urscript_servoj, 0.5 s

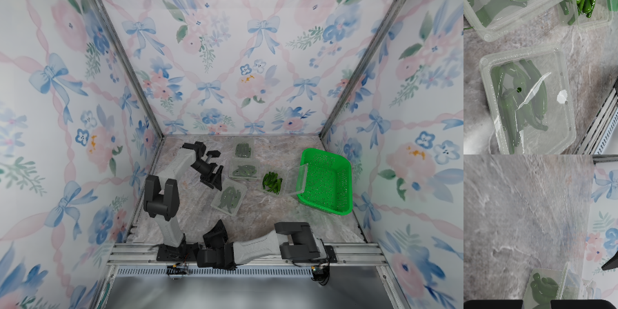R joints 95 121 75 -11 60 -34, 121 119 58, 83 35 -43, 41 13 90, 0. L joints -11 104 85 -73 42 21, 260 146 131, -16 -65 -74, -47 -61 64, 73. Camera -126 59 886, 62 1 -78, 1 -100 -1
servoj([1.6590, 2.1113, 1.3011, -0.1959, 1.0402, -0.5983]) # right
rq_move(255) # right
servoj([-0.1992, 1.8164, 1.4843, -1.2751, 0.7417, 0.3673]) # left
rq_move(4) # left

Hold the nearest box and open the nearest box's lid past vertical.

servoj([1.6326, 2.1524, 1.2678, -0.1255, 1.0535, -0.6417]) # right
servoj([-0.2000, 1.8265, 1.4440, -1.2490, 0.7471, 0.3665]) # left
